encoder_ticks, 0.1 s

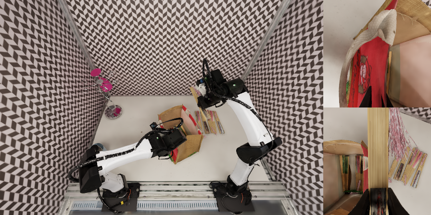R joints 24 104 130 -87 0 0, 362 -139 320, 43 20 -88, 41 -91 0, 25. L joints -65 81 67 -46 -36 -94, 237 44 193, 69 -10 -71, 42 -75 52, 12. Camera -114 70 872, 64 1 -77, 0 -100 -1
2323,3231,3523,1061,2045,2047,25,1310,2972,2812,1521,1633,982,12

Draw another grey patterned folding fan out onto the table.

2192,3195,3441,1113,2040,1908,0,1310,2972,2812,1521,1633,982,0
